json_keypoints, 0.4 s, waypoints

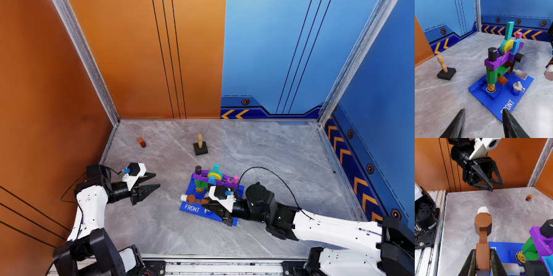R 162 58 209, 28 92 -27, 96 -26 8, 14. L 247 245 202, 46 -84 -27, -88 -47 -4, 45. Camera -135 49 872, 66 1 -75, 1 -100 -1
{"right": {"points": [129.4, -52.5, 241.1, 146.2, 62.8, 207.7, 178.6, 53.9, 210.3]}, "left": {"points": [191.5, 346.3, 234.9, 218.5, 229.8, 200.9, 275.8, 260.6, 203.4]}}

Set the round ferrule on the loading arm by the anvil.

{"right": {"points": [135.6, -98.4, 119.8, 156.1, 17.6, 94.7, 175.5, 12.4, 94.8]}, "left": {"points": [191.6, 346.3, 234.0, 217.9, 228.6, 203.5, 275.6, 259.6, 204.0]}}
